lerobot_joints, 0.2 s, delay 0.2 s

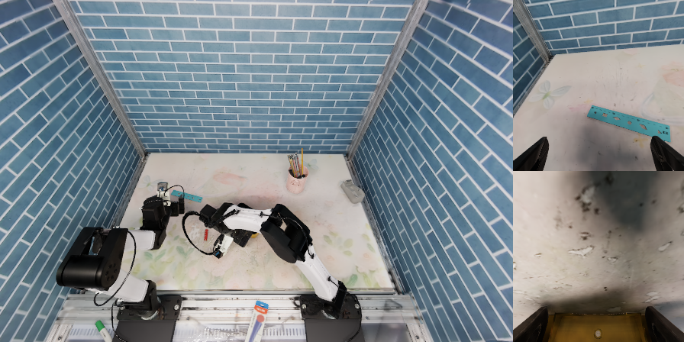R joints 58 130 96 -56 20 -87, 274 23 14, 28 -19 -94, 57 82 0, 91. L joints -2 88 22 45 -9 4, 389 315 112, 92 11 -36, 7 -99 -12, 92. Camera -135 -42 899, 65 -1 -76, -1 -100 1
{"right_j1.pos": 58.4, "right_j2.pos": 130.4, "right_j3.pos": 96.1, "right_j4.pos": -56.3, "right_j5.pos": 20.4, "right_j6.pos": -87.4, "right_grip.pos": 99, "left_j1.pos": -1.8, "left_j2.pos": 87.6, "left_j3.pos": 22.1, "left_j4.pos": 44.7, "left_j5.pos": -9.1, "left_j6.pos": 3.9, "left_grip.pos": 100}

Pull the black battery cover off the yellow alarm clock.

{"right_j1.pos": 59.3, "right_j2.pos": 128.2, "right_j3.pos": 98.6, "right_j4.pos": -62.8, "right_j5.pos": 20.0, "right_j6.pos": -85.1, "right_grip.pos": 98, "left_j1.pos": -1.8, "left_j2.pos": 87.6, "left_j3.pos": 22.1, "left_j4.pos": 44.7, "left_j5.pos": -9.1, "left_j6.pos": 3.9, "left_grip.pos": 100}
